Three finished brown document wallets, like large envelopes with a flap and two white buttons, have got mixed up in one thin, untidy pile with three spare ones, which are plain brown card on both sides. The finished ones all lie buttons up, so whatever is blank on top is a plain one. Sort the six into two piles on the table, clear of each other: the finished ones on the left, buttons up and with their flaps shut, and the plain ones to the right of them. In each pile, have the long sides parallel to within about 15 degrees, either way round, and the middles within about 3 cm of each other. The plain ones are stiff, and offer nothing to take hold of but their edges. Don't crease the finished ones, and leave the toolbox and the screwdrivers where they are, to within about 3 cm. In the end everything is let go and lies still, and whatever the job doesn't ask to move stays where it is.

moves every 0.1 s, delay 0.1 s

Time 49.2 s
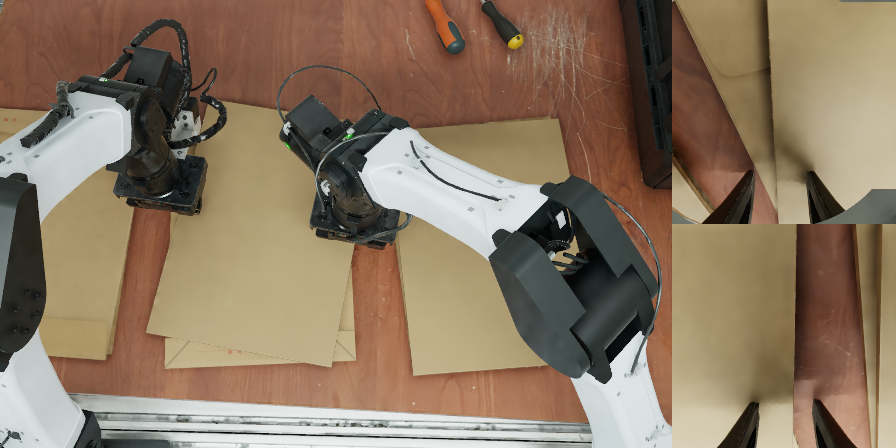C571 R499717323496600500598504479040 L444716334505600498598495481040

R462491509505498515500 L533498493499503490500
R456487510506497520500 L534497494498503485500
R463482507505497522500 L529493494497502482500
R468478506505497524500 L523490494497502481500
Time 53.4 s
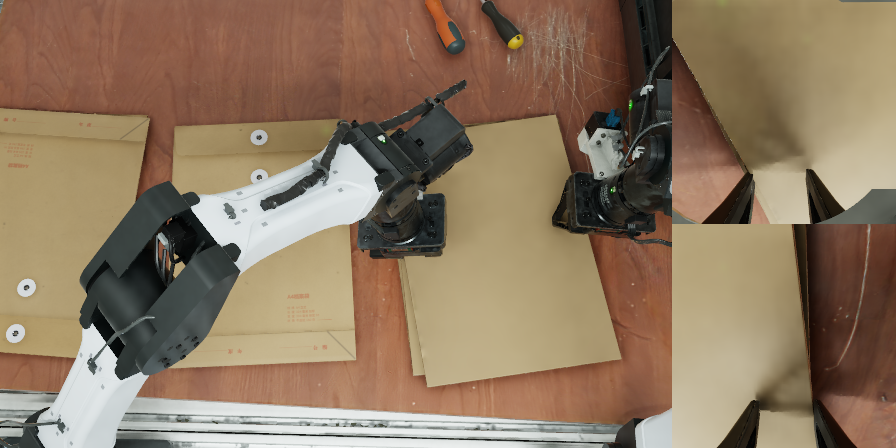C571 R570714326477597510597523498040 L521714316528596491596471494040

R503507479489496501500 L485511519507490508500
R508503481489494499500 L479506515506489510500
R513498484489493497500 L475501511506488511500
R512492483489495495500 L476493510505490512500
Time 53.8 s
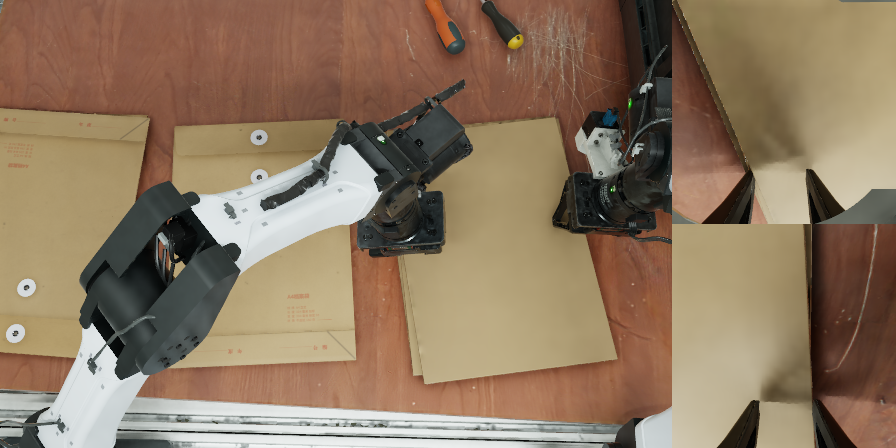C571 R571713326478597508598522503040 L520714318526596494597474499040

R510488480489497494500 L479484510505492513500
R506494475488499496500 L485483512506494510500
R503498473488500498500 L490485514507496506500
R502500475490500499500 L489494512506496506500
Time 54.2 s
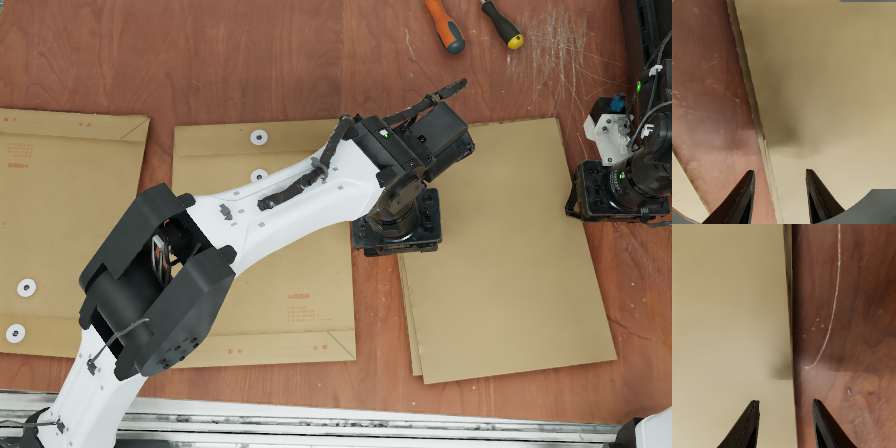C571 R574710327483598507599516504040 L518711317520598495598480502040

R501500478491500500500 L488496512506496505500
R500500479492500501500 L490495513507496504500
R500499479492500501500 L492495514507496503500
R500500481492500501500 L493495513506497503500
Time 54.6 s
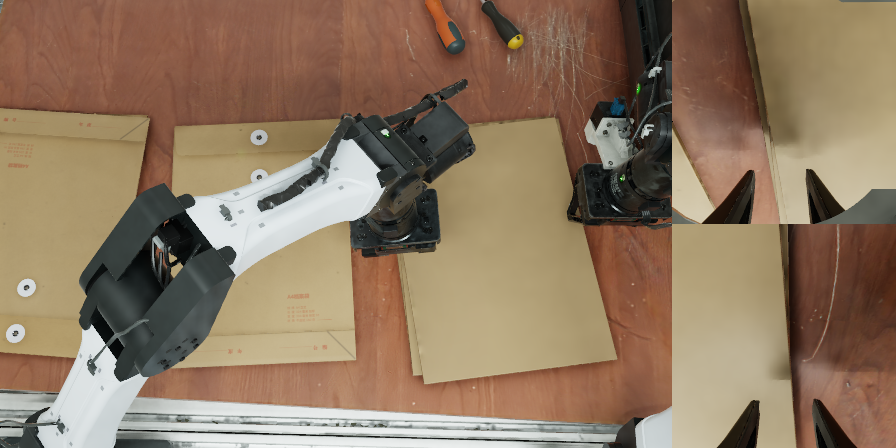C571 R574710326484599504599516504040 L516711318517598496599483503040

R499501484494500501500 L495496510505498502500
R499502488495500501500 L497497507503499501500
R499502493497500501500 L499498505
R499502495 L500498503
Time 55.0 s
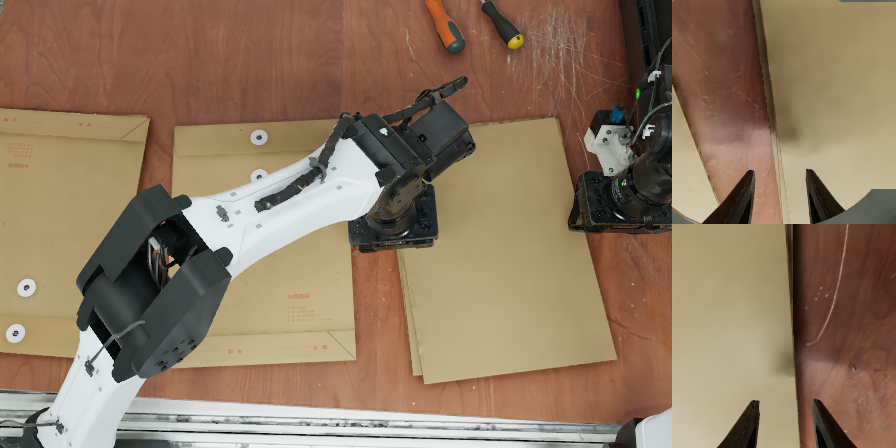C571 R573710322483599500599517504040 L515711319515599500599485504040

R499502498 L500499502
hold
hold
hold
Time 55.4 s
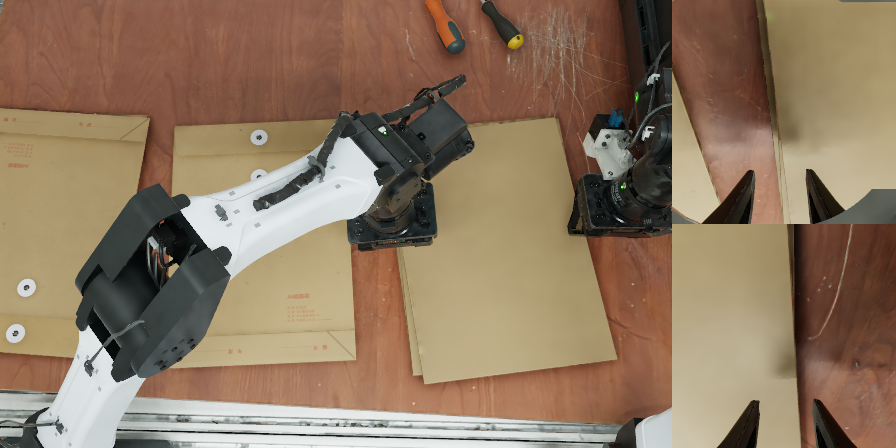C571 R573710321483599499599517503040 L515711320515599500599485504040

hold
hold
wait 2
L500493499500500500505
L500486500500500500505
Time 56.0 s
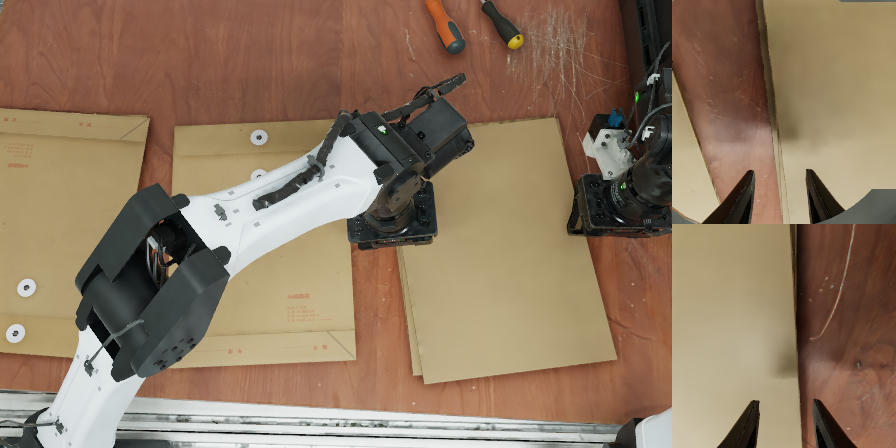C571 R573710322483598499598517503040 L515710320515599500599485504042

L487486506
L474489511500500502500
L451496520499501505500
L434504525497502509500
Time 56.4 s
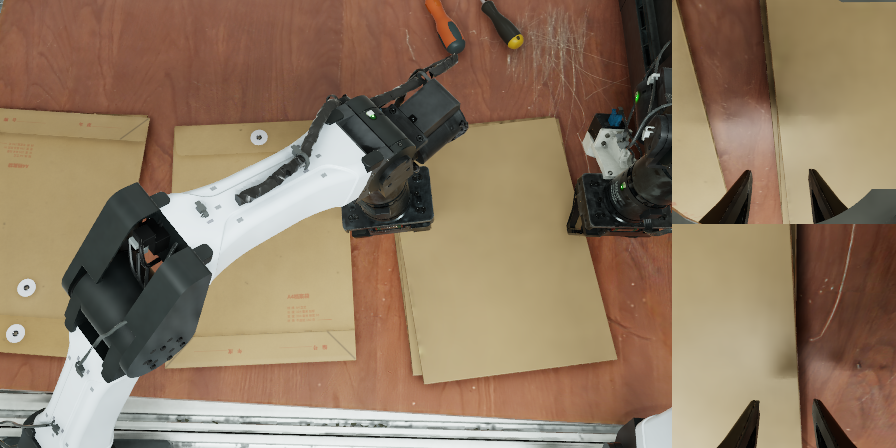C571 R573710322483598499598517504040 L511704325517598503598482506044

L423510527496503512500
L420511528497504513500
L423509525497506513500
L427507522497507512500
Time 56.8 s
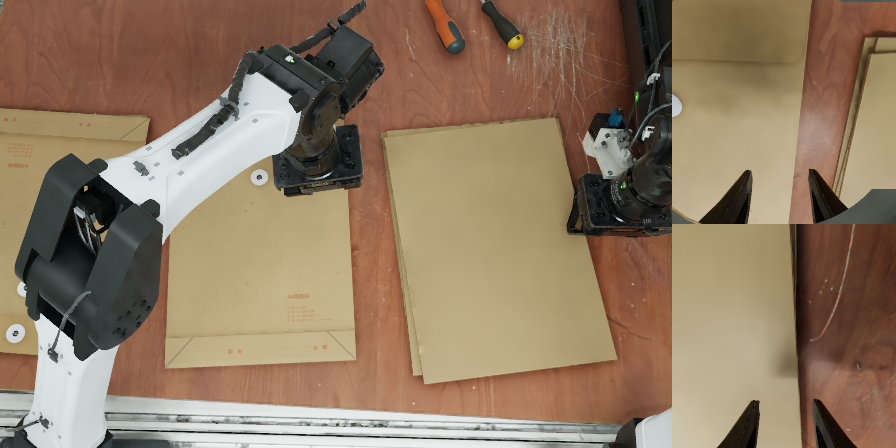C571 R573710322483598499598517504040 L487705339509600502599491509044

L441515516497507510500
L452523512497507509500
L471531504497506507500
L485539498497506505500
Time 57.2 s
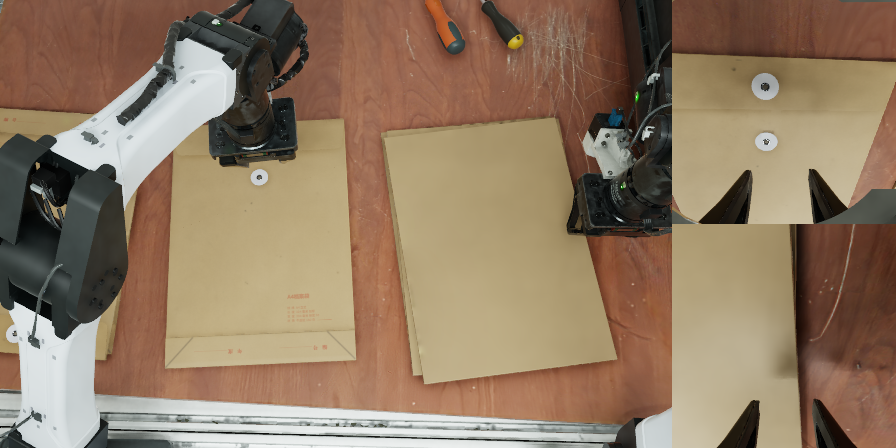C571 R573710322483598499598517504040 L470706346503600503600497507044

L494541495497505504500
L497540495496504503500
L498538496496503503500
L498538494496502503500
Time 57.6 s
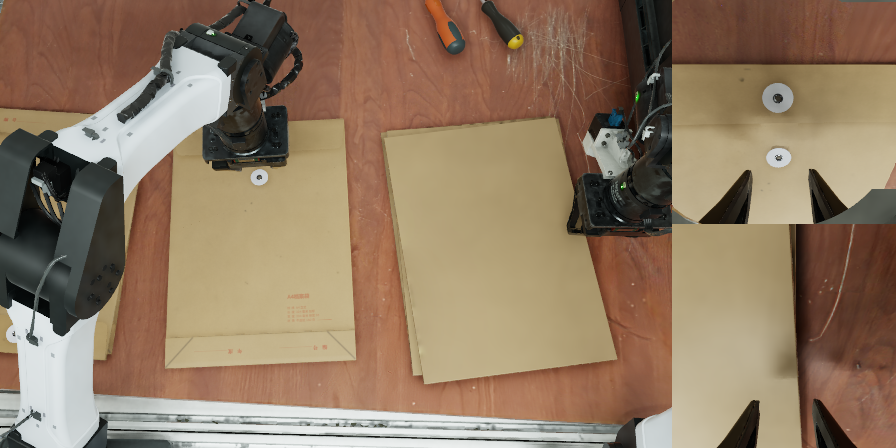C571 R573710322483598499598517504040 L470711347502600503600497504044

L497534492495502504500
L497529492495502504500
L497525493495501504500
L496523492496501504500
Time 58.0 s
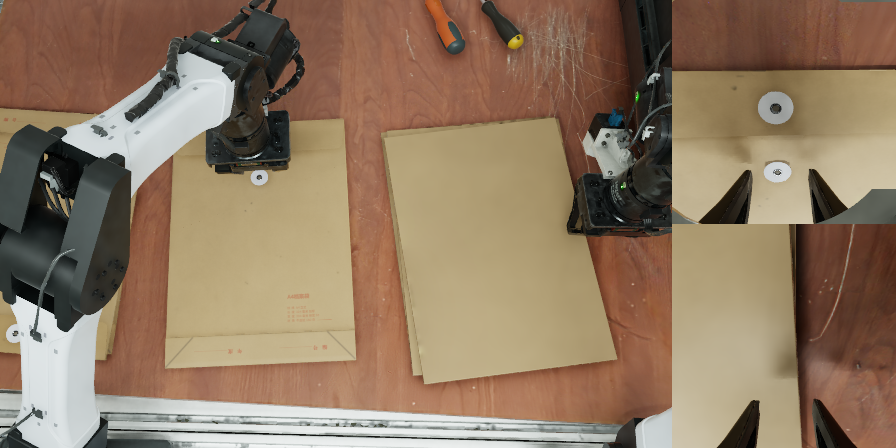C571 R573710322483598499598517504040 L470714347502600503600497504044

L496523492495501504500
L496523492495501504500
L496520491495501503500
L497513493497501502500
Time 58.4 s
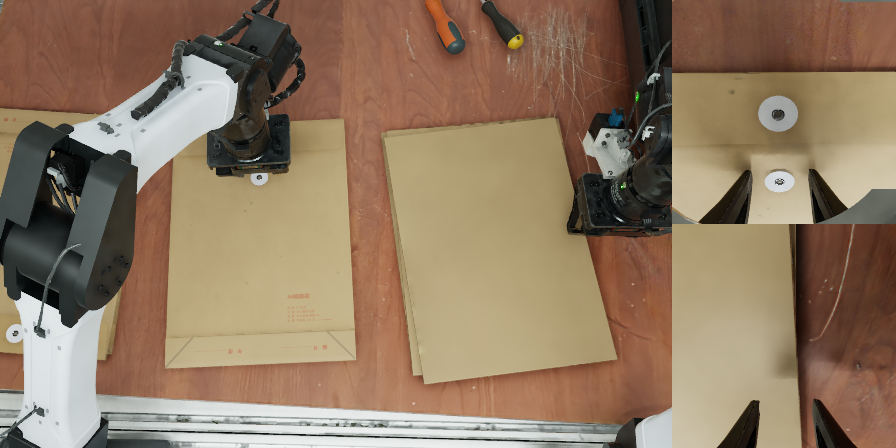C571 R573710322483598499598517504040 L469717346500600502600499504044

L498509494
L498509494
L498509494
L498509494
L498501494
L498494494
L498483494
L498471494
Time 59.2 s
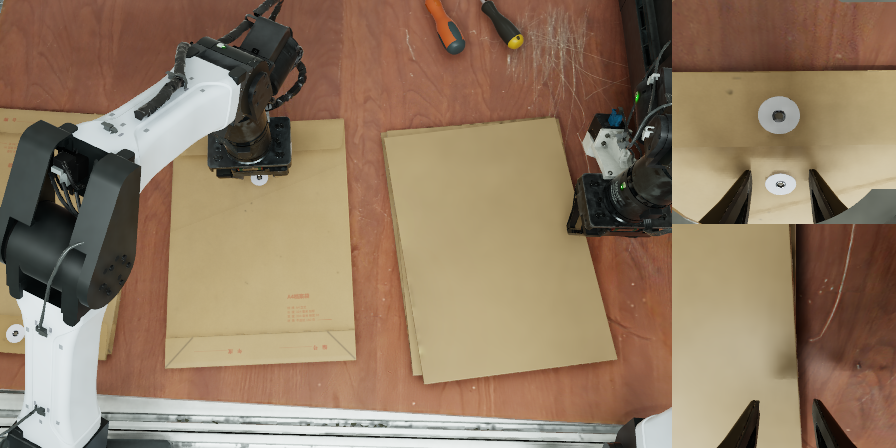C571 R573710322483598499598517503040 L469717346500600502600500503044

L499468494
L501466497
L502477499
L503488499
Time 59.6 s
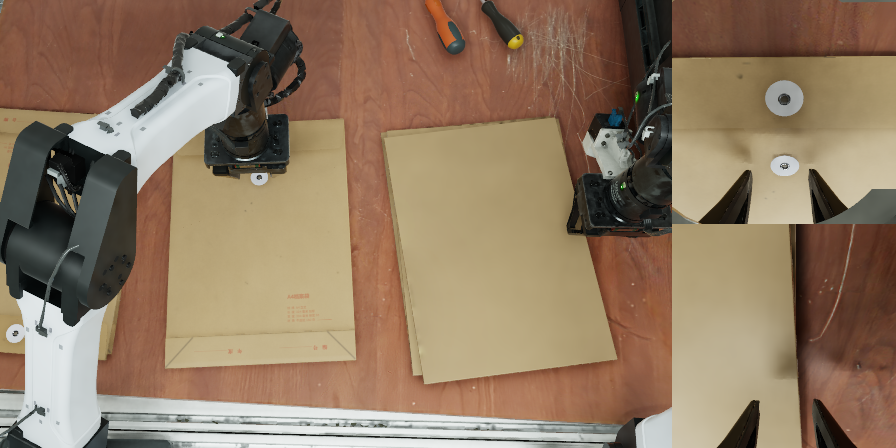C571 R573710322483598499598517503040 L468714345498600498600502503044

L503497500
L503505501
L503508501
L504509503503500498500
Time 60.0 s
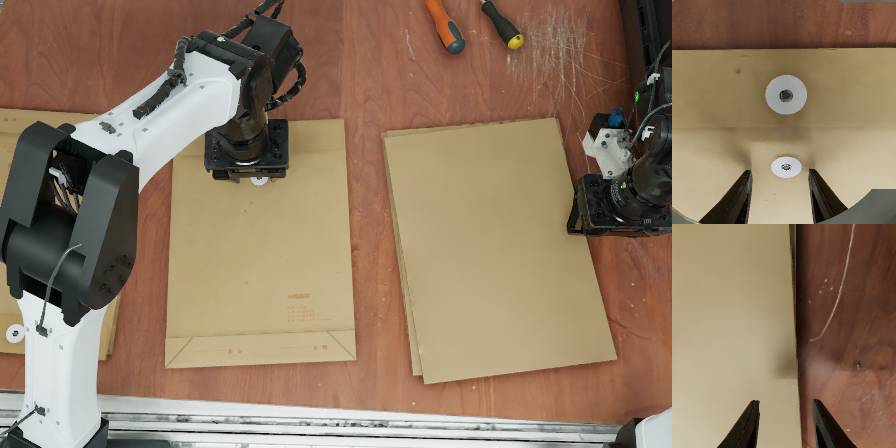C571 R573710322483598499598517503040 L468716344498600497600502503044

L504509504503500498500
L504510504
L503509502
L503509502
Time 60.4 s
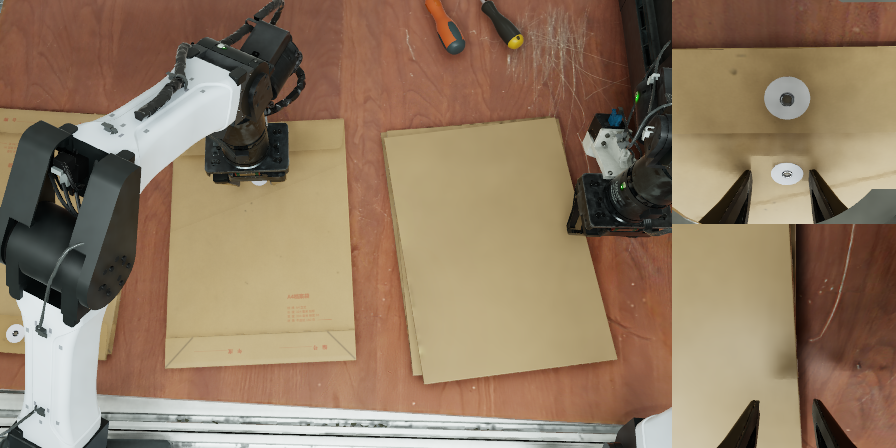C571 R573710322483598499598517503040 L468717344498600498600502503044

L503509502
L503509502
L503509502
L503509502
L503509502
L503509502
L505509503501500499464
L506510504501500499464
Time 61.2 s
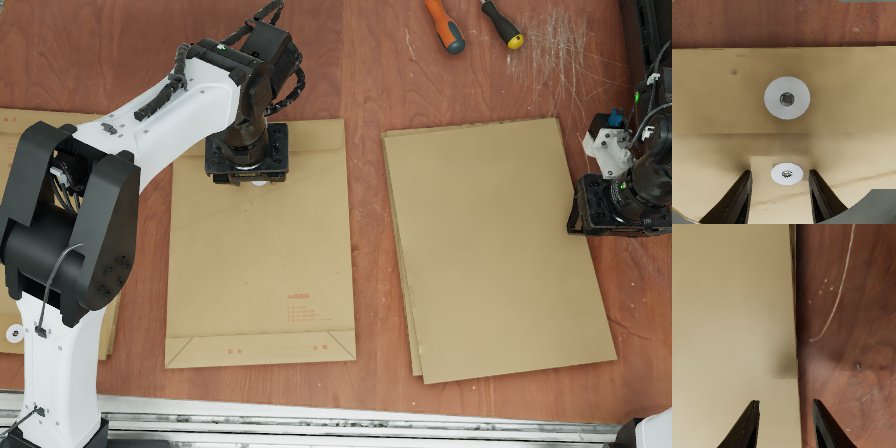C571 R573710322483598499598517503040 L469717344500600500600500503028

L503508503500500500481
L502507501499500500487
L502499501499499500487
L502490501499499500487
L502468498
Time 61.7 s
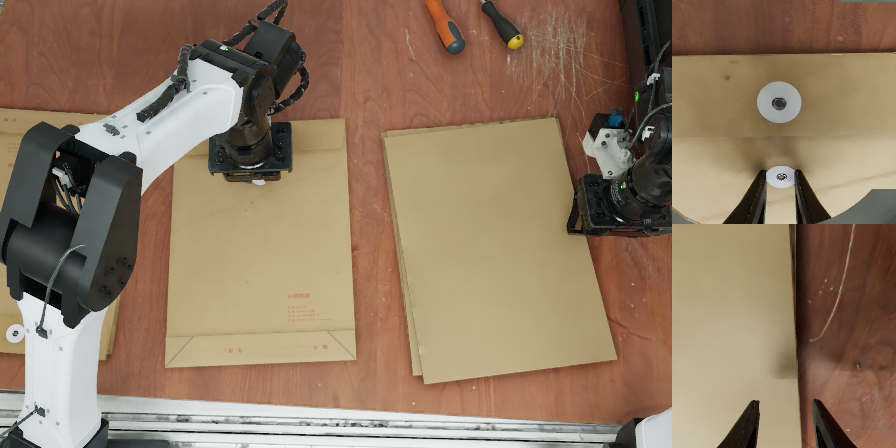C571 R573710322483598499598517503040 L469717345499600500600501502022

L502447495
L500427493
L498414491
L491416490
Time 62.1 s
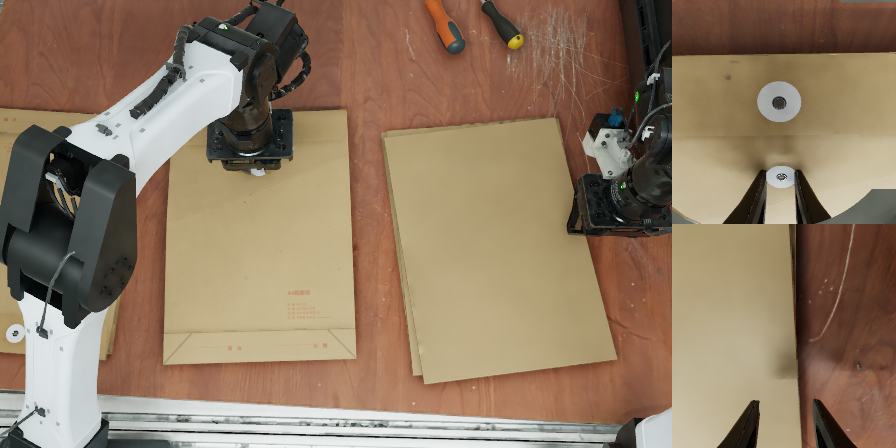C571 R573710322483598499598517503040 L470705345498600499600502502022

L485425489
L485449487
L488468488
L492479491
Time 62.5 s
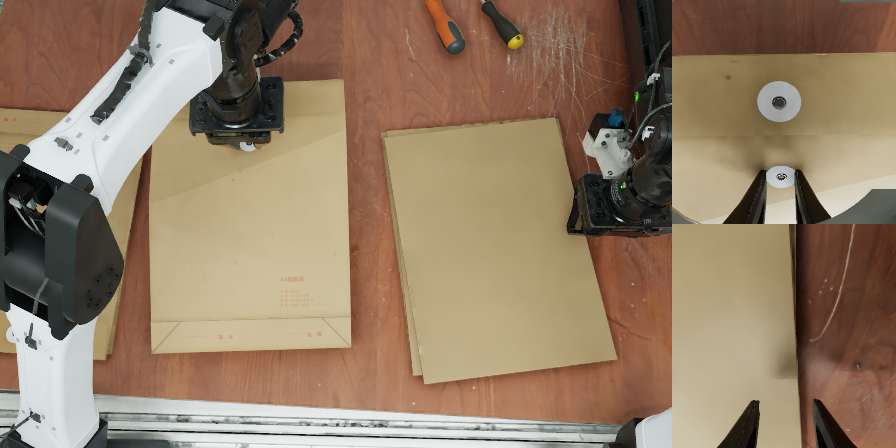C571 R573710322483598499598517503040 L468691344498600498600502503022

L496480494
L497480497502500498490
L498481499503500498490
L499484501504500498490
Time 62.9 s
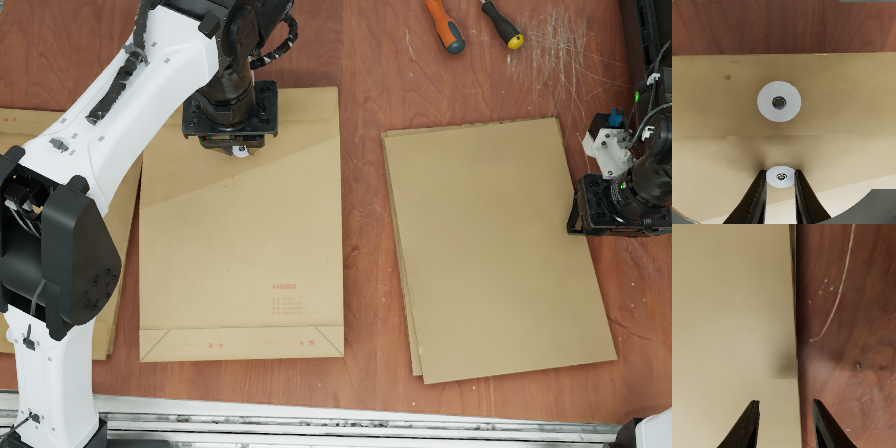C571 R573710322483598499598517503040 L467688342497600497600503502022

L501491501502500498490
L501498500
L501503500
L501504500
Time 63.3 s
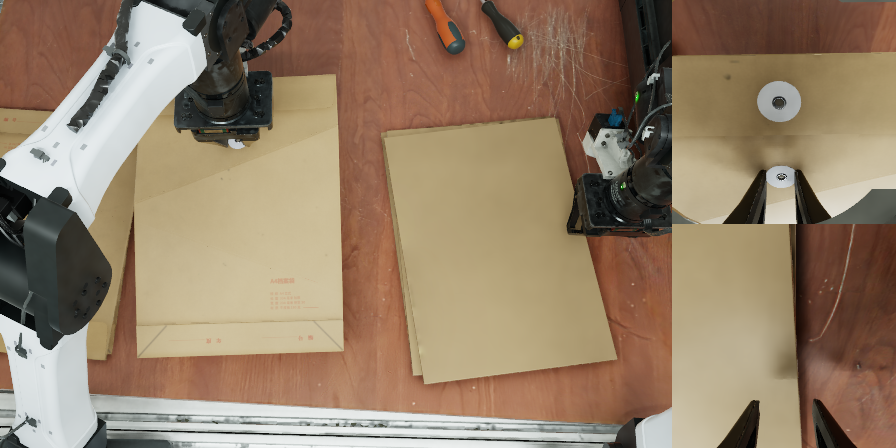C571 R573710322483598499598517503040 L467685342499600500600501502022

L501504501
L501504501
L501504501
L501504501
L501504500
L501504501
L500504501
L500504501
L500503501
L500503501
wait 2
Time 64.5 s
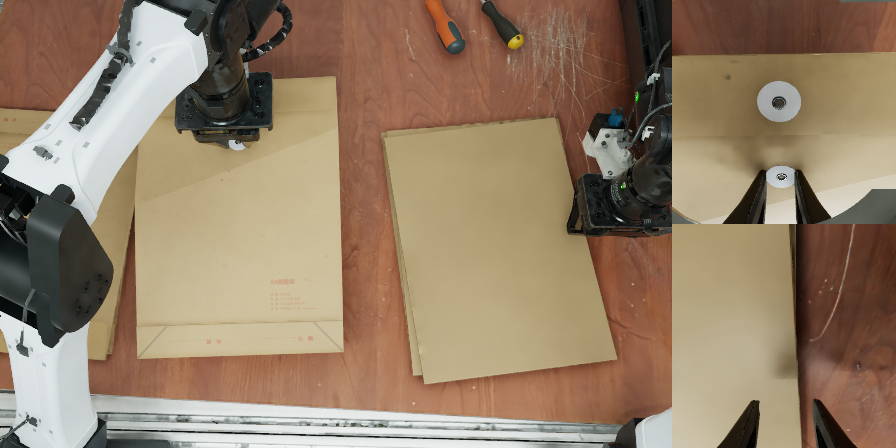C571 R573710322483598499598517503040 L467686342499600499600501502022

L492500501
L484500501
L461500501501501500490
L443498500500503500490
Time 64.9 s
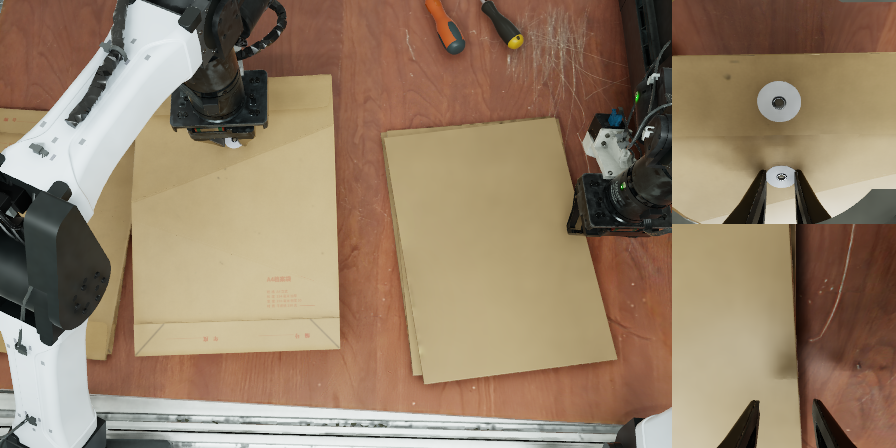C571 R573710322483598499598517503040 L462688344499600498600501503022

L426492500502505500490
L419485503505507499490
L416485501505510499490
L417487501504511500490
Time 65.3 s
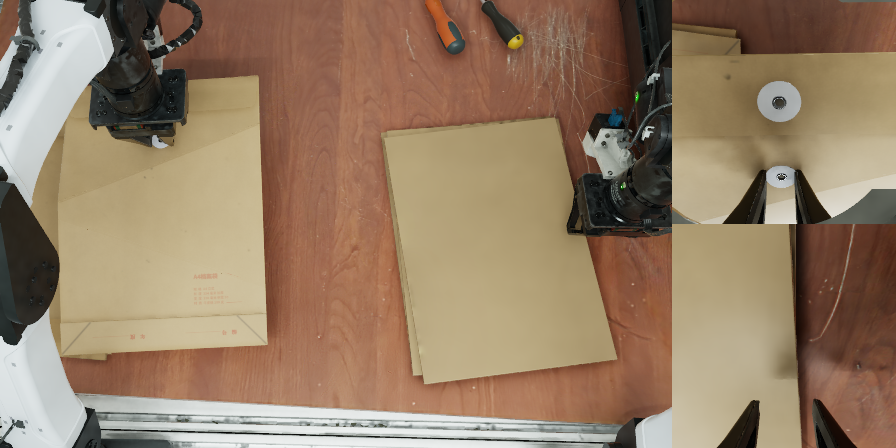C571 R573710322483598499598517503040 L435688345500600497600501504022

L418493501503512500490
L420497500502513500490
L432515502502512500490
L445532507502511501490
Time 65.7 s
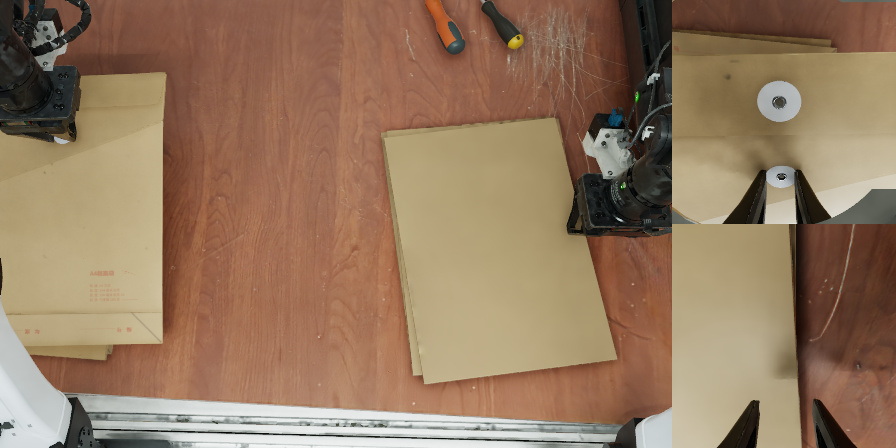C571 R573710322483598499598517503040 L407687346500600499600500500022

L468552509501509501490
L486564509500508501490
L497557509501506501490
L498545511503503502490
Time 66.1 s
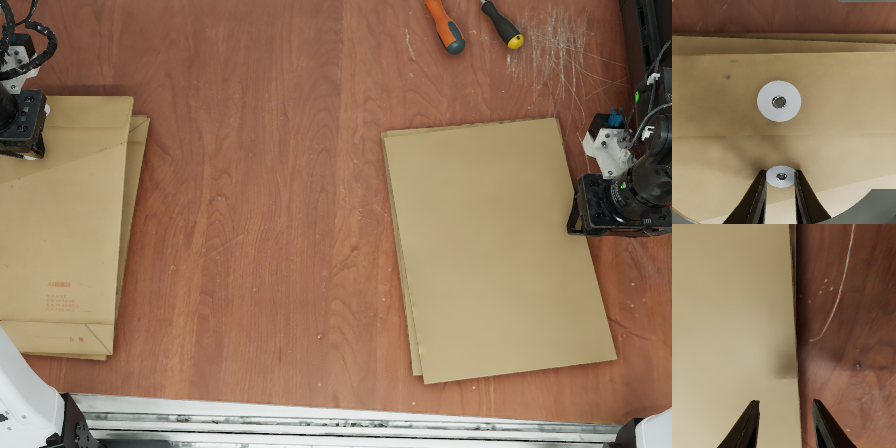C571 R573710322483598499598517503040 L398705347501600496600499494022

L499529511504502502490
L499520509504501502490
L500513505503501501524
L501509502501501501524
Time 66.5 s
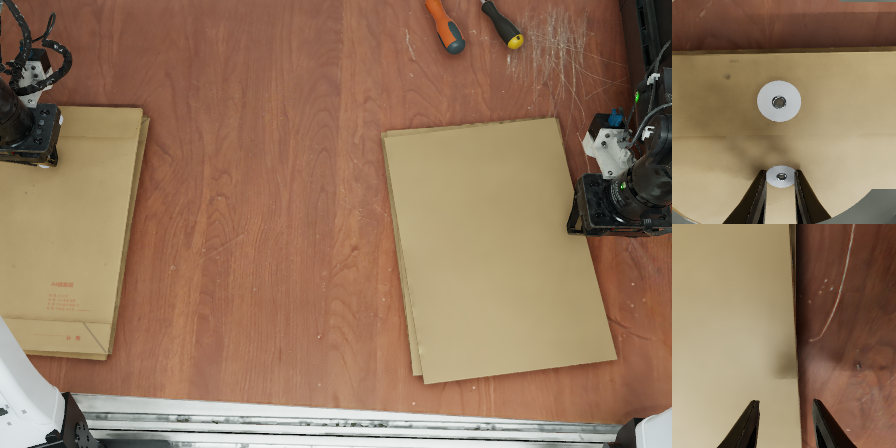C571 R573710322483598499598517503040 L398712350500600500600500493027

L502506499500501501518
L502505498
L502505497
L503505496
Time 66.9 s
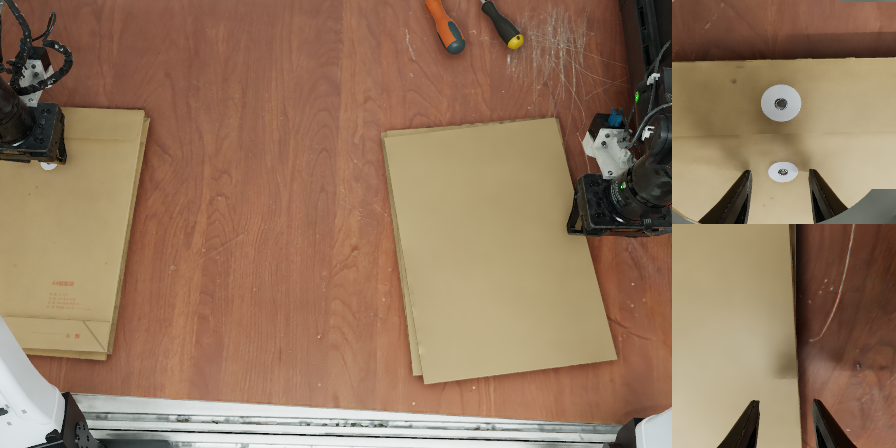C571 R573710322483598499598517503040 L398712351500600501600500493045

L503505496
L502503498
hold
hold
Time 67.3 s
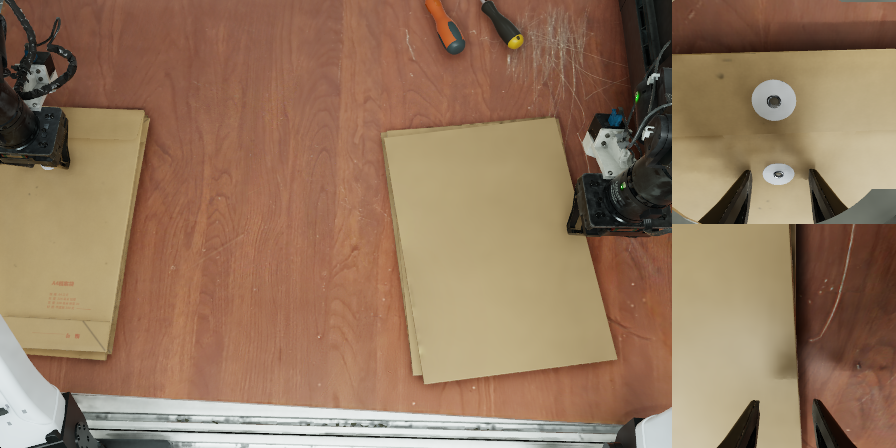C571 R573710322483598499598517503040 L398714350500600500600500493045

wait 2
R500491499 L500492500
R499483499 L500485500
R492466496500500500526 L500468497500500500540
R485452491500500500526 L500452495500500500540
R479449486500500500514 L500446491501500500530
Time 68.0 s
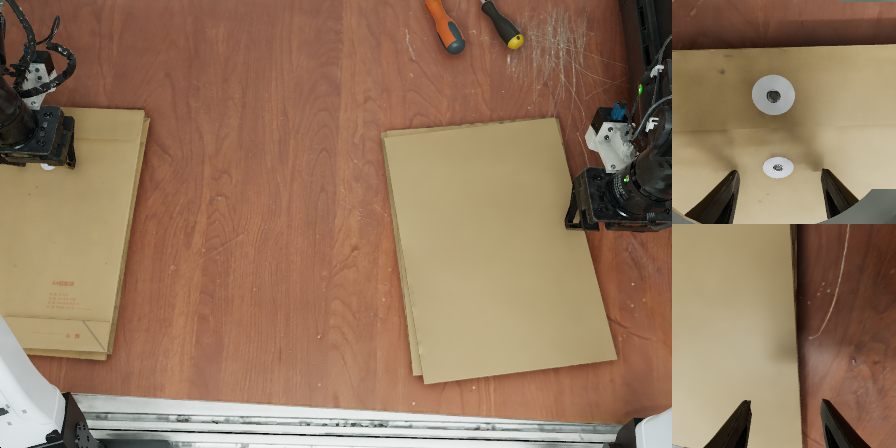C571 R573704323483598499598517503065 L398711349500600498600500492084

R475454481 L500444487502500500510
R482472481 L500455487502500500505
R491487484496502500500 L500468491
R497494490497502499500 L500479495
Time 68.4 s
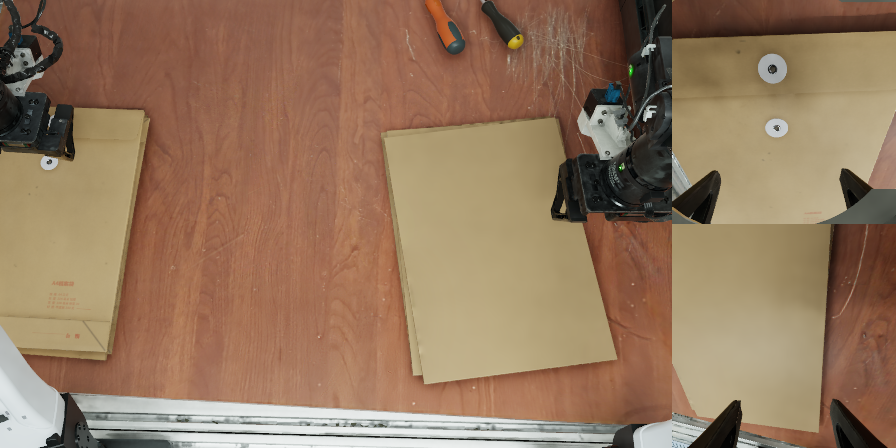C571 R566694320483598500598517505065 L399700347500600498600500492093

R498495494 L499484497
R499495496 L498484499
R499495497 L498484500503499501500
R499495498 L498484501503499501500
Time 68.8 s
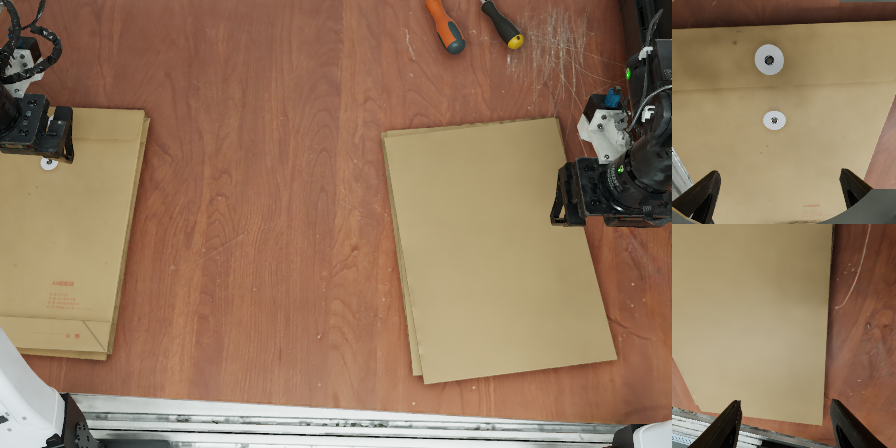C571 R566694319483598498598517503065 L399700346500600496600499491093

R499495499 L498486502503499501500
R500496500 L498492501
R500497500
R501499501 L499503499
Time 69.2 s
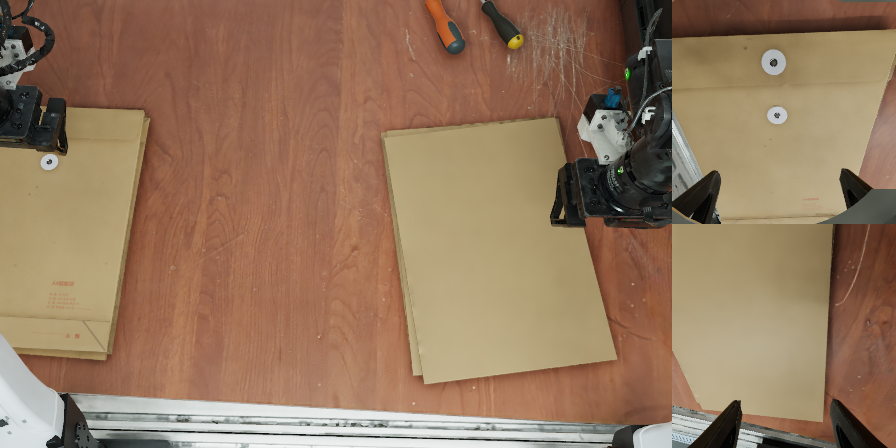C571 R566693318483599499599517503065 L399696347500600500600500492093

R500500500 L500503500
L500503500
L501503500
L500503500
L500503500
L500503500
L501503500
L500503500
L500503500
L501503500
L500503500
L500502500
L500502500
L500502500
L500502500
L500502500
L500502500
L500502500
L500502500
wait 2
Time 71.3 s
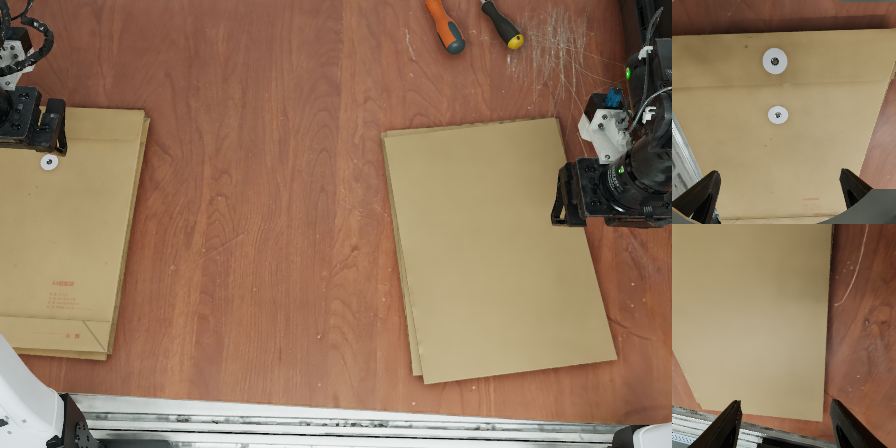C571 R566692318483599499599517503065 L398696346500600499600500492093

hold
hold
hold
hold
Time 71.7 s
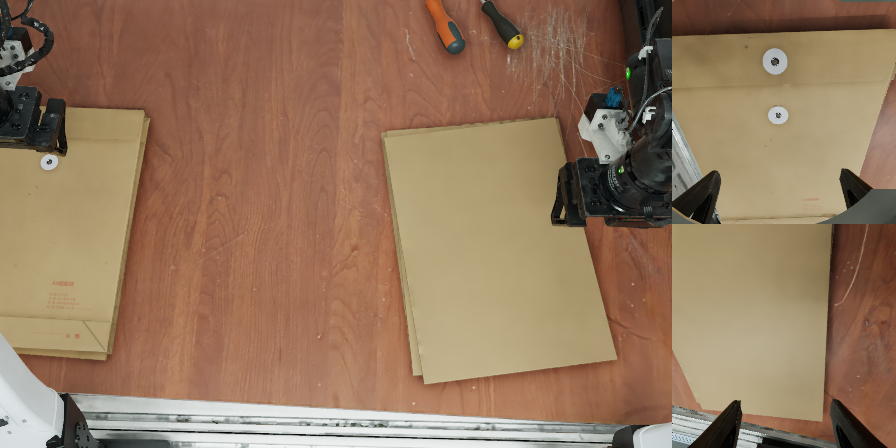C571 R566692318483599499599517503065 L398696347500600499600500492093

done
